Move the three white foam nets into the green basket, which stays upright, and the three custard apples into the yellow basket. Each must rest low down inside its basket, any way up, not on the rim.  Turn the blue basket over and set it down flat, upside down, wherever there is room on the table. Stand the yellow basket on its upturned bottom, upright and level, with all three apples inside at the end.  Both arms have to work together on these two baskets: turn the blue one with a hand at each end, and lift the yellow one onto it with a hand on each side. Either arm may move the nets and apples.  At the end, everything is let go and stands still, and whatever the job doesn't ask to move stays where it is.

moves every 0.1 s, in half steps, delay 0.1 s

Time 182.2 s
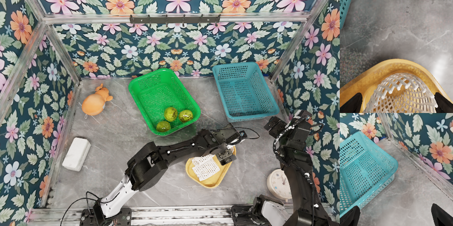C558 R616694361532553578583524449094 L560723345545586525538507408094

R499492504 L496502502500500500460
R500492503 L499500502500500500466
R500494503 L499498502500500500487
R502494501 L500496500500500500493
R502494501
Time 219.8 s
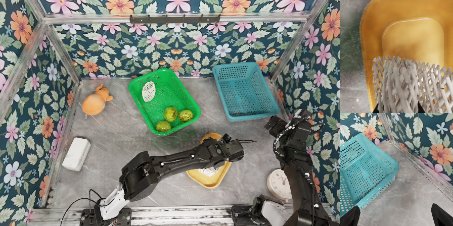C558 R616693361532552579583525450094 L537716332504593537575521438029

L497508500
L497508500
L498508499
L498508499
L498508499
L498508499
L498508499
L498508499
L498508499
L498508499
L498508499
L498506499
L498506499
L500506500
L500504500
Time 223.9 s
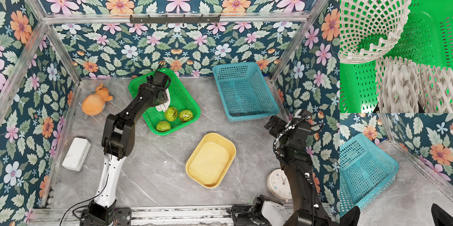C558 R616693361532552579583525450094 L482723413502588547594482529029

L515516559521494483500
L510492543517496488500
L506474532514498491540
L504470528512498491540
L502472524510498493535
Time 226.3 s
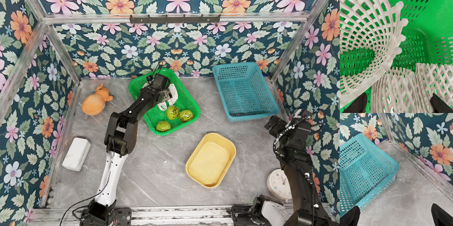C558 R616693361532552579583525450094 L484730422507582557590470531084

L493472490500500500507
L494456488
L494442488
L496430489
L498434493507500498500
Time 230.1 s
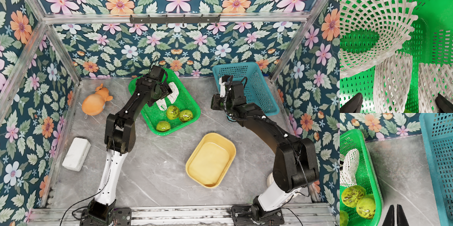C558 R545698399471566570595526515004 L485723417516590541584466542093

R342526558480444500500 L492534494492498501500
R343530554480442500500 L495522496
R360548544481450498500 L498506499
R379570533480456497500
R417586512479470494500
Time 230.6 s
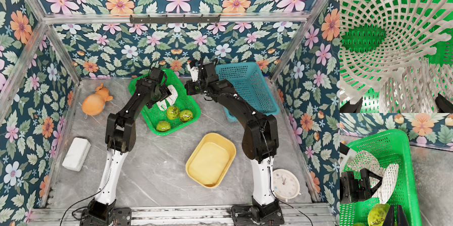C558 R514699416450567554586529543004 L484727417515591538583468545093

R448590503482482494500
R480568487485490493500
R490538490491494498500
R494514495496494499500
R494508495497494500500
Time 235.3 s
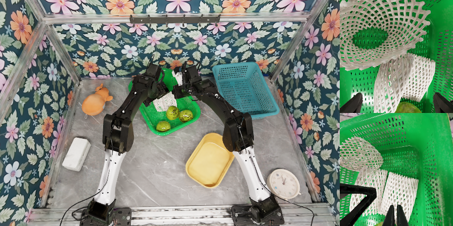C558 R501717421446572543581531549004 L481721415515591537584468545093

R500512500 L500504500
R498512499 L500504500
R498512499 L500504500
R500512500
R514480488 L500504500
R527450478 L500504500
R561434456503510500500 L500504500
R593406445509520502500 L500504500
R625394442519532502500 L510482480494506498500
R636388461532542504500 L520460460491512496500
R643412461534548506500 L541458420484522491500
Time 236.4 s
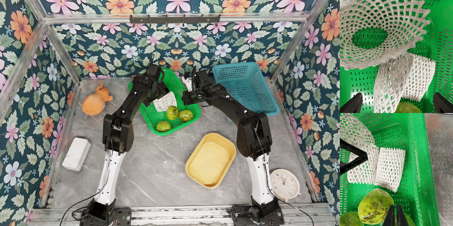C558 R517712407453577543587530540004 L481721414516592536584468544093

R646438458530552503500 L555452391481532485500
R647448456529552502500 L562454386479534484500
R648448455529552502500 L564460400482532484500
R649444453529552502540 L544478436489522489500
R652442450527552501540 L522496459489512494500
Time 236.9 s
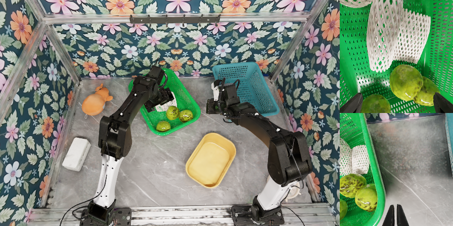C558 R543707395468573561595526518004 L488715400526593524587467535093

R651448447527552498535 L509496479494506498500
R653454441524552498515 L505492486
R654462437522552497508 L504492488
R654466434522552497500 L503492490
R653468431521552496500 L502492491
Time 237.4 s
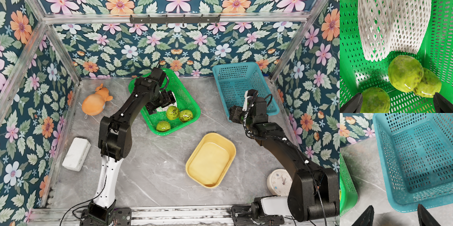C558 R576699380495564576596524487057 L491715395529594520588466532093

R652470430519552495500 L500492493
R646472431519550495500 L501492496
R642476430516546495500 L501492498
R616484440514538495500
R593486451511530496500
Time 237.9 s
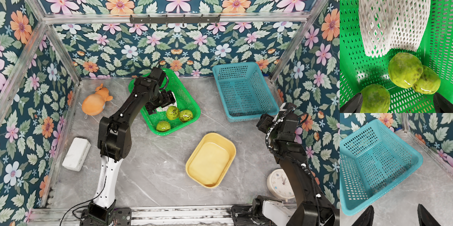C558 R607694366523556579587524457057 L491714395529594519588466532093

R547492471508514496500 L500504500
R519496485505506496500 L502504501
R502498494505500496500 L502504501
R500498497505498496500 L502504501
R500498497505498496500 L502504501
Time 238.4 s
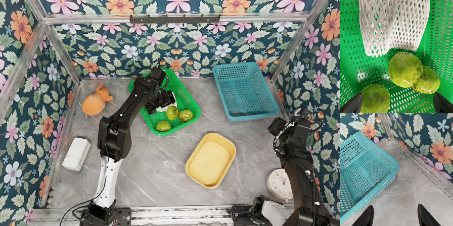C558 R616693362532554578582525449057 L491714394529594519588466532093

R500494497505498496500
R501494498
R502492501
R502498501
hold
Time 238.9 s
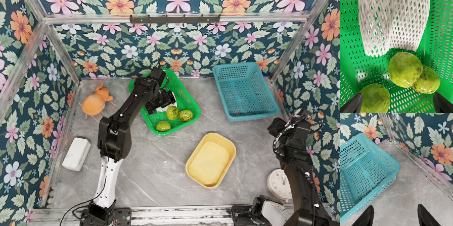C558 R616693362532552579583525450057 L491714394529594519588466532093

hold
hold
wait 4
L521528509502500497500
L544556518505500494500
L552584525504500495500
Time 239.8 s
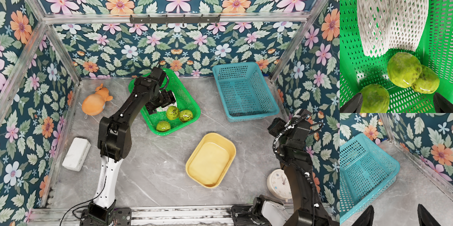C558 R616693362532552579583525450057 L491713395529594519588466532093

L549610522
L535610520
L524594518498494499500
L512558517501492498500
L506532512501494498500
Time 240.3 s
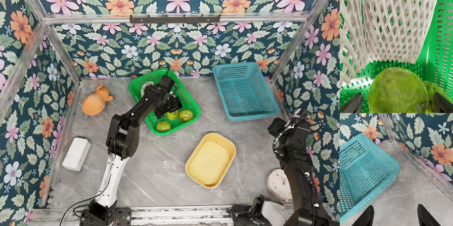C558 R616693362532552579583525450057 L501729398532593520589464529093

L500520507
L498520503
L497522500
L497522500
L496520499497496500461
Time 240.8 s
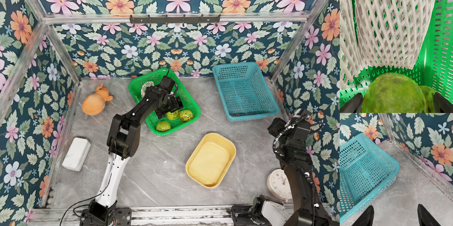C558 R616693362532552579583525450057 L502730399533592522588462529093

L495520496496496502461
L495512496497498500479
L497510498497498500484
L498510496497500500485
L496510495497500500485
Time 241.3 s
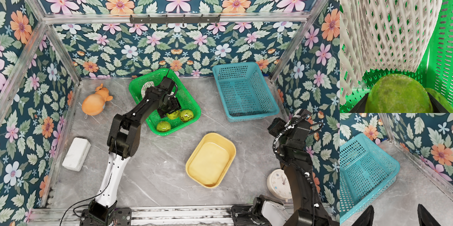C558 R616693362532552579583525450057 L502731399532592522587462531070

L489476489499502502490
L481442483
L490392470501510506490
L504344458502518507490
L536308447516528505490
L563294435530534500490
L550348435523528503490
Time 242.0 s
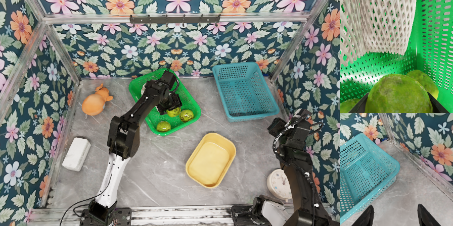C558 R616693362532552579583525450057 L503718395531593519590465526070

L526394457517518501490
L497432488512508501490
L478450503509500502490
L480450507512500501490
L487448507513502500490
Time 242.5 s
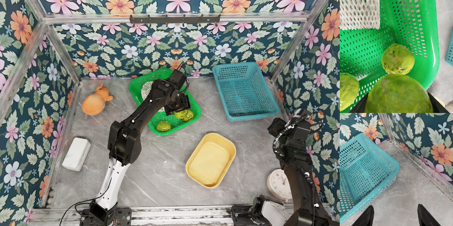C558 R616693362532552579583525450057 L510708387532593519592465515070

L492448507512502497490
L496450505511502496490
L498460503508500496490
L500478503
hold
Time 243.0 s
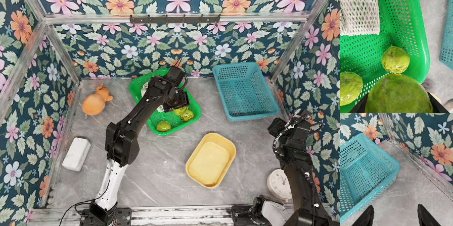C558 R616693362532552579583525450057 L509701388533591524592463512070

L500514500
L498516499
L500516500
L500514500
L500514500
L500514500
L500514500
L500514500
L501514498
L501514498
L501512498
L502508501
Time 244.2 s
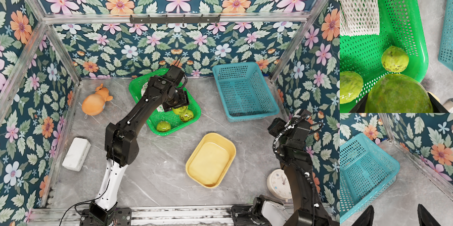C558 R616693362532552579583525450057 L509701388533591524592463513070

L503506502
L503506502
hold
L502496501
L502494501
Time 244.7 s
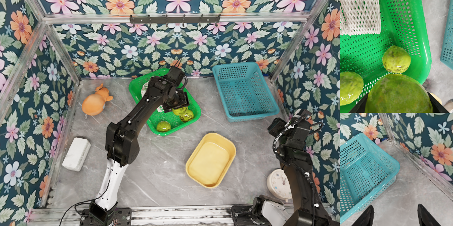C558 R616693362532552579583525450057 L509702388533592523592464513070

L502494501
L536494470504508501490
L571494436509516502490
L601492404512522504490
L627470383518526503490
L632444387524526498490
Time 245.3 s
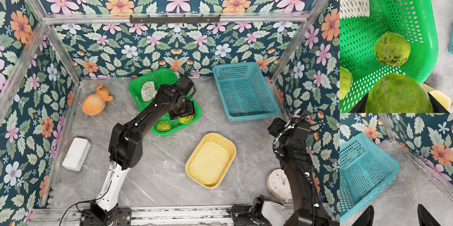C558 R616693362532552579583525450057 L518708379530593520595468506070

L626452385521524499490
L611484394520522500490
L601506404522522501490
L584548423522522501490
L575574439523524500490
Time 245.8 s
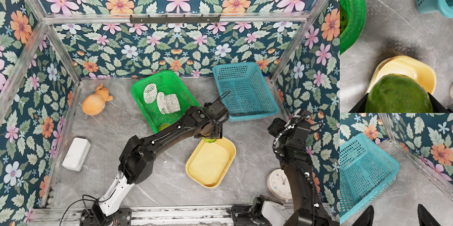C558 R616693362532552579583525450057 L544709354533592522594470482070

L560600465521520499490
L554610486521518496490
L550594508519512495490
L541576516515508494490
L529536517512504494490
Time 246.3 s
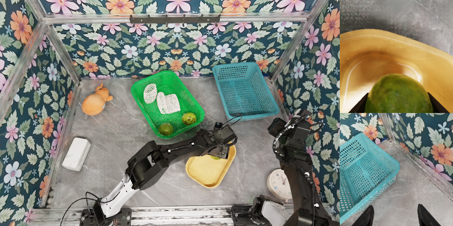C558 R616693362532552579583525450057 L554730346535591524591473469070

L517518511510504497490
L503518502505502504490
L498518499504502505490
L497518498502502507517
L497516498502502507517
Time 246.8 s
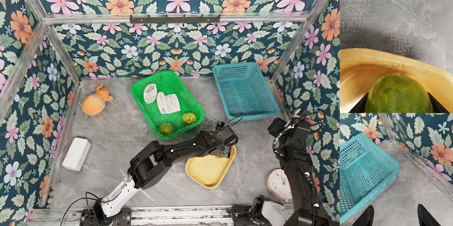C558 R616693362532552579583525450057 L557731348539588528590471468071

L495514496501502506513
L498502496
L501490496
L501488496
L501488496
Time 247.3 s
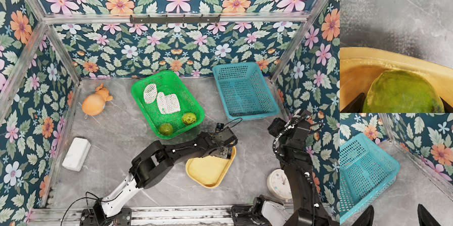C558 R616693362532552579583525450057 L556735348536589528591473467085

L501490496
L501490498
L500490500
L500490500
L500490500
L502488501
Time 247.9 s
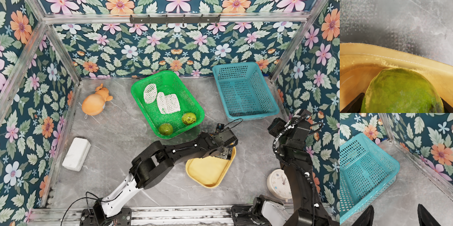C558 R616693362532552579583525450057 L556735347536589527591474467085

L502490501
L502490501
L502488501
L502488501
L502490501
L502490501
L502490501
L502494501
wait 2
L488466496
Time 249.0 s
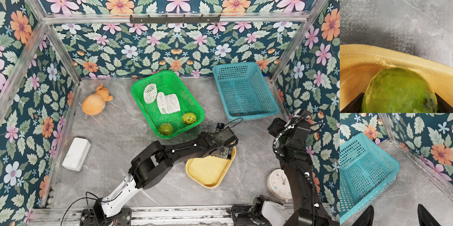C558 R616693362532552579583525450057 L556733347536589528590473467085

L476430495
L466382502497506498500
L459352511495512496500
L445350539490522493500
L429360564486528492500
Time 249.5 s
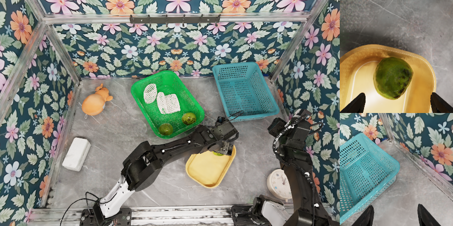C558 R616693362532552579583525450057 L553718347538588527589472465085

L400408587486532492500
L386450596486536489500
L381492596487538487500
L389504599489540481500
L401510603494542475500
